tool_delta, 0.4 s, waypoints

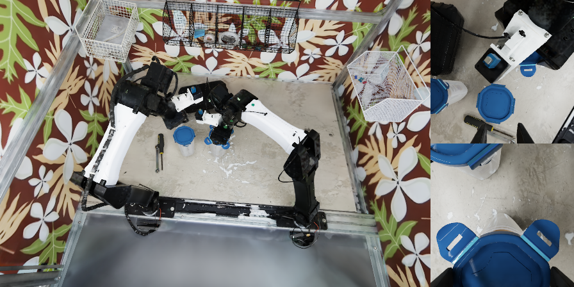R 25 779 455, -26 96 9, 30 -1 95, 85. L -95 632 434, 42 86 31, 45 10 -89, 26. Camera 944, 1 88 47, 100 -2 0

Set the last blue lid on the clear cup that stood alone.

R501503509500501501495 L492490499503501496499
